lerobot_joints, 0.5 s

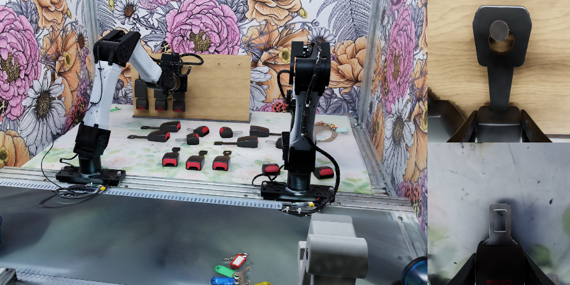R joints 1 68 26 -31 -2 -5, 208 -302 20, 27 2 -96, 10 -100 0, 51. L joints -19 117 71 28 -20 -6, 558 169 161, 96 3 -28, 3 -100 -1, 47. Camera -1079 -254 595, 91 16 -38, 17 -99 0
{"right_j1.pos": 0.8, "right_j2.pos": 67.9, "right_j3.pos": 26.3, "right_j4.pos": -31.4, "right_j5.pos": -2.0, "right_j6.pos": -5.4, "right_grip.pos": 55, "left_j1.pos": -18.9, "left_j2.pos": 116.6, "left_j3.pos": 70.5, "left_j4.pos": 28.5, "left_j5.pos": -20.2, "left_j6.pos": -5.9, "left_grip.pos": 51}

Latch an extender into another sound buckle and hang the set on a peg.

{"right_j1.pos": 1.6, "right_j2.pos": 69.6, "right_j3.pos": 26.5, "right_j4.pos": -27.5, "right_j5.pos": -1.4, "right_j6.pos": -4.1, "right_grip.pos": 11, "left_j1.pos": -18.8, "left_j2.pos": 116.5, "left_j3.pos": 69.8, "left_j4.pos": 30.4, "left_j5.pos": -19.6, "left_j6.pos": -5.5, "left_grip.pos": 65}
